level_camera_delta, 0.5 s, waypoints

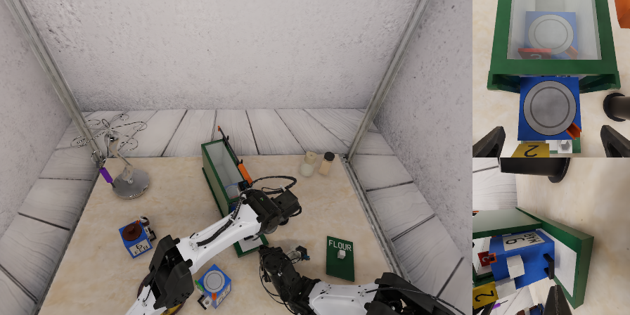R 103 797 359, -27 48 84, 15 88 -45, 0. L 52 723 434, -21 79 57, 92 -3 38, 94. Camera 863, 1 72 69, 100 -2 0

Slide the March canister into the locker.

R448506556506489506500 L416450450509505497460
